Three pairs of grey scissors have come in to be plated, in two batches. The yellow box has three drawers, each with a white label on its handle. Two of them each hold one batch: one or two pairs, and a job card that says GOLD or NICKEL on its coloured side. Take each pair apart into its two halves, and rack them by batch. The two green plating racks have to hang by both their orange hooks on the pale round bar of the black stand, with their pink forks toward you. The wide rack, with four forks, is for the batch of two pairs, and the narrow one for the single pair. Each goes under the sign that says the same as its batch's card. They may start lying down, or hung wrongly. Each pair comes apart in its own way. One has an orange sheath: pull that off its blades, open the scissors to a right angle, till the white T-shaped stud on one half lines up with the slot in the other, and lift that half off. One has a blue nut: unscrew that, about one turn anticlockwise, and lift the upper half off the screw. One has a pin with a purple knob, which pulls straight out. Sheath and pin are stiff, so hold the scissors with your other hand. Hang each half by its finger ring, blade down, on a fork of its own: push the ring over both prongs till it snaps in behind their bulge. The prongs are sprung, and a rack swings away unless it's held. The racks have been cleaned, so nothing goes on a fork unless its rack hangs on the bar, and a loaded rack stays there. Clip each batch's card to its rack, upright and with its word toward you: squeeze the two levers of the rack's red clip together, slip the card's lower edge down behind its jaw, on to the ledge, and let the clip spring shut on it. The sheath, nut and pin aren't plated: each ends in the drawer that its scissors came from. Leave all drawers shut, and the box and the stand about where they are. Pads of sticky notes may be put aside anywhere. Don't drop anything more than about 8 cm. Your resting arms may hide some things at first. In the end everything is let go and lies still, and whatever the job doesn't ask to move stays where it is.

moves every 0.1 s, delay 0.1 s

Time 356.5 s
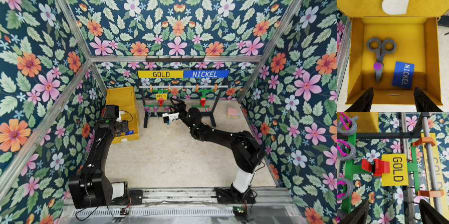C550 R506646391439494579504400496071 L432671361490586550598501518055

L501509498493499498500
L501507496495499498500
L501505494496499498500
L501504494496499498500
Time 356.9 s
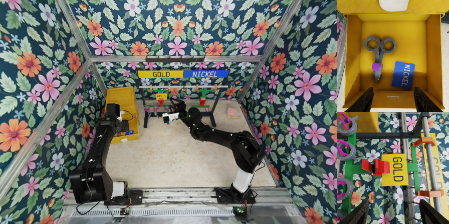C550 R506646391439494579504400496071 L432673362490588547598501518055

L501504494496499498500
L501504495496499498500
L501503496497499499500
L500503497
L500502498
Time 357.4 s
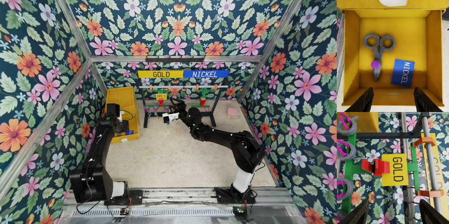C550 R506646391439494579504400496071 L432673361491589545598500518055

hold
hold
hold
hold
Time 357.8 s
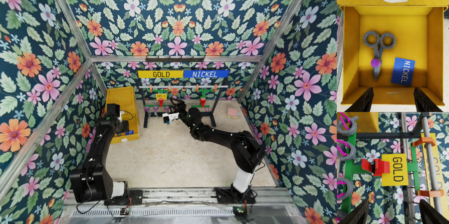C550 R506646391439494579504400496071 L432674360491589544598500519055

hold
L493504504498501502483
L487509507496502505483
L482513510493504507490
L481514510492505508500
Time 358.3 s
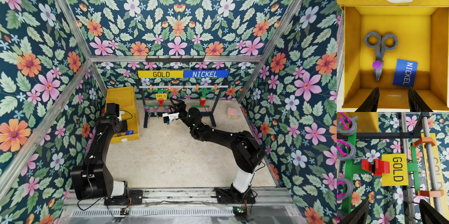C550 R506646391439494579504400496071 L430675362491590542598501519038

L481511510493506509500
L483508507494506508500
L487506503496505507500
L489504502496504506500
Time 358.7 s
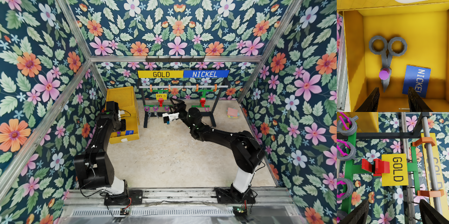C550 R506646391439494579504400496071 L426680365487593536599508515038

L490504502497504506500
L489505503496503506500
L489505503496503506500
L489505503496503506500
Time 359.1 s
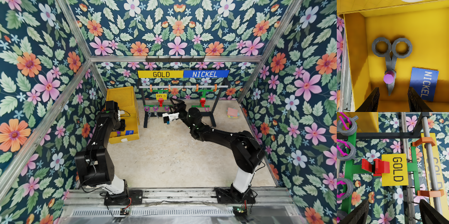C550 R506646391439494579504400496071 L423681366485593533599512512038

L491503502497503505500
L493502500498502504500
L495501499499501503500
L496500499499501503500
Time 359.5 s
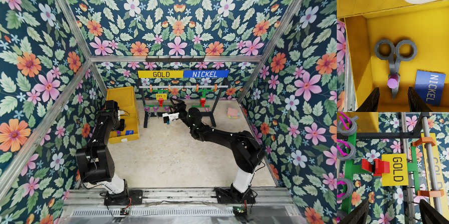C550 R506646391439494579504400496071 L422682367483593531598514510038

L496500499
L496500499
L497500499
L498500500
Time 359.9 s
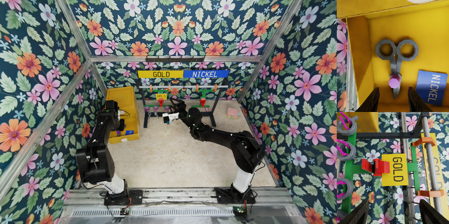C550 R506646391439494579504400496071 L421682367482593531598516510038

hold
hold
hold
hold
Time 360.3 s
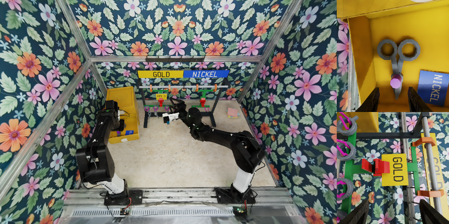C550 R506646391439494579504400496071 L421682367481593531598517509038

L499509500
L499516500
L499518500
L500521499
L500519501
L500518501
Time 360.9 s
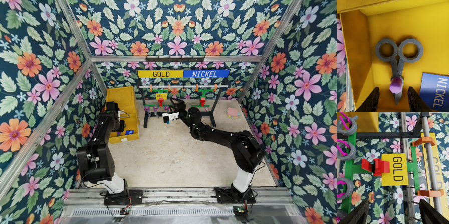C550 R506646391439494579504400496071 L420686367481593531598517509038

L500516500
L500515499
L500514499
L501515499
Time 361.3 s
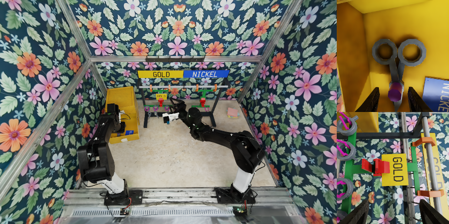C550 R506646391439494579504400496071 L420689367481593531598517509038

L501515499
L501512498
L501509498
L501507498
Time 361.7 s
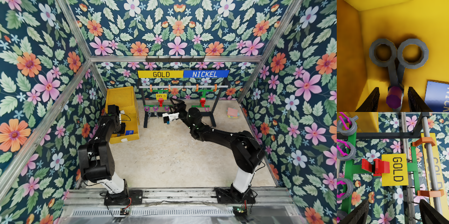C550 R506646391439494579504400496071 L420692368481593531598517509038

L501507497
L501507497
L501506497
L501503499
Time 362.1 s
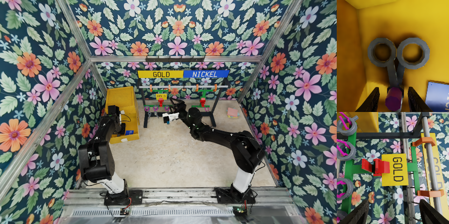C550 R506646391439494579504400496071 L420693367481593531598517509038

hold
hold
L501500500500500499472
L501500499500500499472
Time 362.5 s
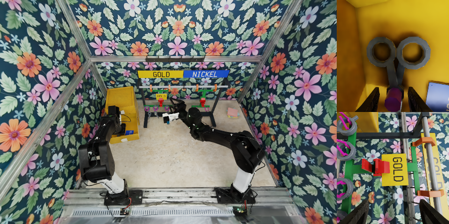C550 R506646391439494579504400496071 L420693367481593531598517509032

L501500499500500499484
L500501499499500500490
L500501498499500500490
L500501499499500500490
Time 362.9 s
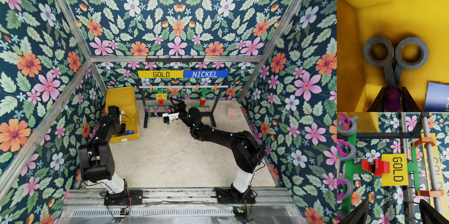C550 R506646391439494579504400496071 L420693367481593531598517509020

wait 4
R513502497496501498500 L500490499
R525504495493503495500 L500480499
R538504491489505493500 L500466500
R546500489487506492500 L500456503
R543502489486505492500 L500454504503500500490
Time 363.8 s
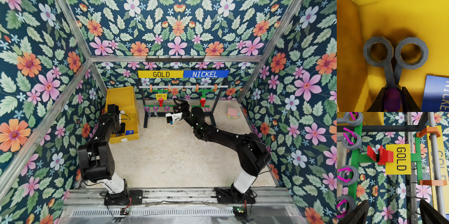C550 R513646391442501582500400501071 L420689366481594528598517509020

R541508493482505490500 L500456502
R541516497478506488500 L501459499
R531518503478505488500 L501470499
R521511505481504490500 L501481500
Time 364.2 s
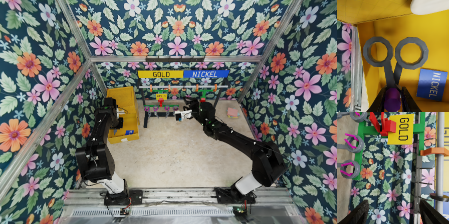C550 R526644390449515585493401513071 L420679367481594529598517509020

R509508501487501493500 L511484492503503500490
R503510498491500496500 L520479486506505501490
R500514496493499497500 L529474479509507501490
R499511497495499498500 L536469475511508501490
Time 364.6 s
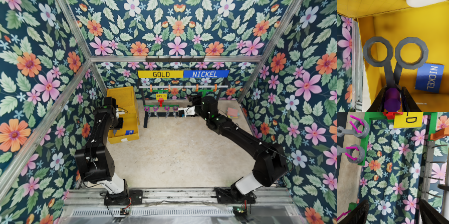C550 R532645392455529585486404526071 L422676364482594528598517507020

R498506498497499499500 L536469474512508501490
R498504499 L524477484509504501490
R498501500 L523483483508503501490
R498500500 L526485481508504501490
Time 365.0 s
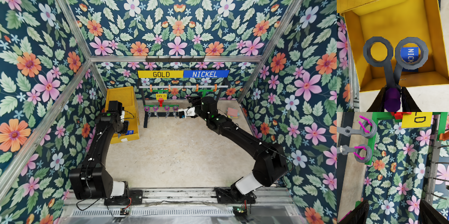C550 R532647392456533584484406529071 L433669356485592536599516499020

R498500500 L532485475509506501490
L524482482510504500490
L522485483510502500490
L525491482509503499490
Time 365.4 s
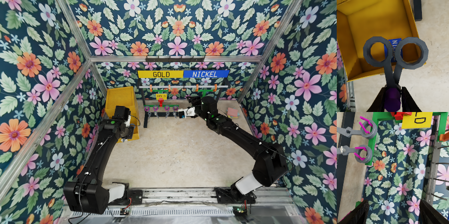C550 R532647392455533583484406529071 L442668349488591541598517492020

L532495477509505499490
L523492484509503499490
L522493486509502498490
L525498487508502498490
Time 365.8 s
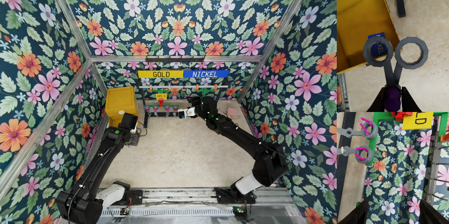C550 R532647392455533583484406529071 L451668341492589544597516484020

L532503482508504497490
L524498489508502497490
L522499493509500496490
L525502495509500496490
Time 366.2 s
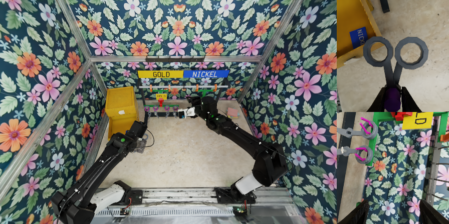C550 R532647392455533583484406529071 L461672335496589545596516476020

L533509491508503495490
L525503496508501495490
L525503500508499494490
L529505501508500494490
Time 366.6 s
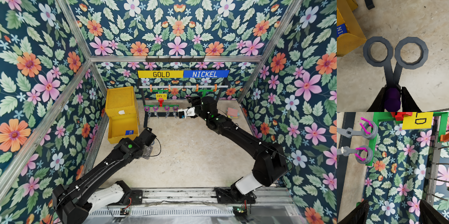C550 R532647392455533583484406529071 L469678330500589545594515470020

L536512499506502495490
L528508502505501495490
L528508505505500495490
L532509507506501495490
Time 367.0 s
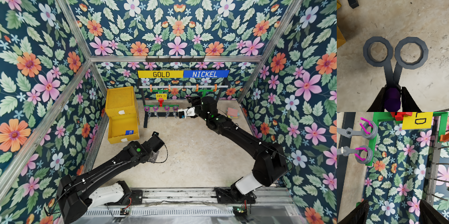C550 R532647392455533583485406529071 L477683327503590544593514466020

L539515505505503496490
L531510505504502496490
L532507509505501496490
L536507511504501496490
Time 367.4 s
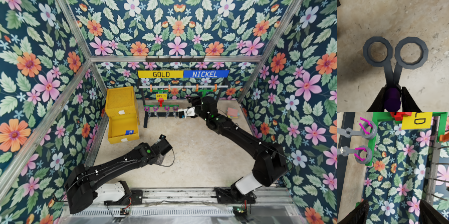C550 R532647392455533583485406529071 L485690327504590542591515461020

L543512511503502497490
L536504510504501496490
L539498514505501494490
L543497515505502494490
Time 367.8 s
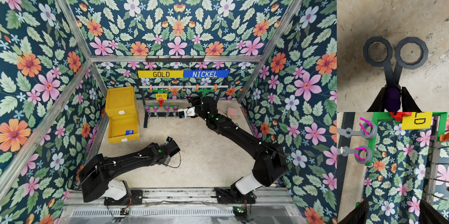C550 R532647392455533583485406529071 L493698327501592539589517458020

L550503517503503496490
L540501513503502496490
L540500513502502497490
L542498514502503497490
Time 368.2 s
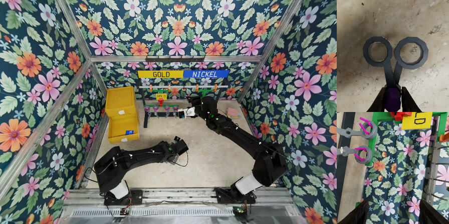C550 R532647392455533583485406529071 L504702331501592538588518455020

L548500515501503498490
L538500510501503499490
L530503507501503499490
L524504506
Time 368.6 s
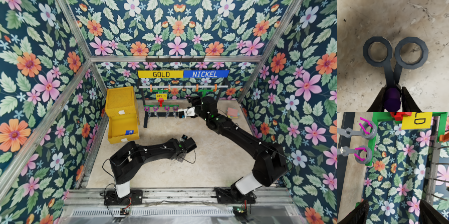C550 R532647392455533583485406529071 L515706335501593537587518453020

L522507506501502499490
L522506505
L522502505501502497490
L519500504502502496490
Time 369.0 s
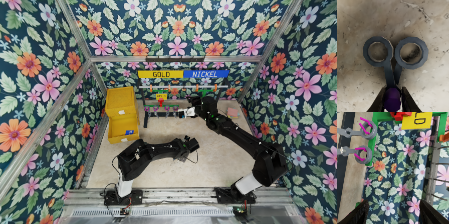C550 R532647392455533583485406529071 L518710337498593536586520453020

L516499503503502496490
L513500502503502496490
L511502501503502497490
L510504500502502497490
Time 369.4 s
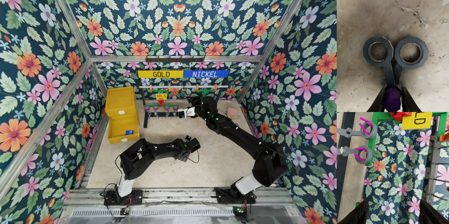C550 R532647392455533583485406529071 L520712338499593536586519452020

L508505499
L507502499
L507500499
L506499498
